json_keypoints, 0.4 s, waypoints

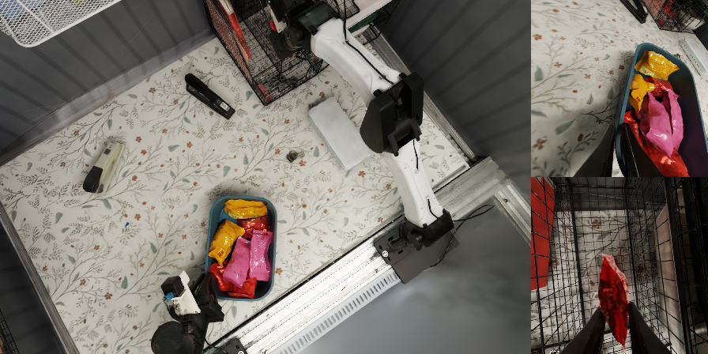R 609 -325 47, 44 -19 -88, -11 -98 15, 25. L 197 184 68, 59 -47 -66, -35 -88 31, 9. Camera 231 -6 774, 13 -9 -99, -55 -84 0
{"right": {"points": [556.3, -302.1, 152.6, 611.9, -302.3, 43.8, 606.7, -346.8, 50.8]}, "left": {"points": [126.2, 240.1, 147.6, 191.9, 171.3, 73.0, 202.1, 197.1, 64.0]}}

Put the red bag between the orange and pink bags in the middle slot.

{"right": {"points": [534.4, -301.9, 186.9, 587.8, -303.4, 77.1, 582.9, -347.6, 84.6]}, "left": {"points": [126.3, 240.2, 147.6, 192.5, 173.0, 72.4, 201.4, 195.4, 64.6]}}
